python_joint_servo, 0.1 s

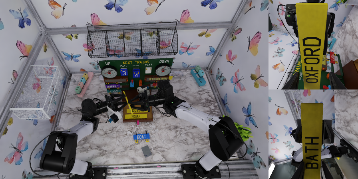R joints 33 96 65 15 -61 89, 286 54 274, -8 99 -13, -22 -14 -96, 29. L joints -12 88 35 61 61 67, 321 92 256, 30 -95 7, -24 -14 -96, 51. Camera -89 36 945, 57 0 -82, -3 -100 -2
right.servo_j([0.574, 1.671, 1.127, 0.258, -1.059, 1.551])
right.gripper.move(0.029)
left.servo_j([-0.203, 1.531, 0.612, 1.060, 1.057, 1.169])
left.gripper.move(0.051)

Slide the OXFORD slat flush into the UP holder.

right.gripper.move(0.018)
left.servo_j([-0.212, 1.548, 0.639, 1.061, 1.064, 1.179])
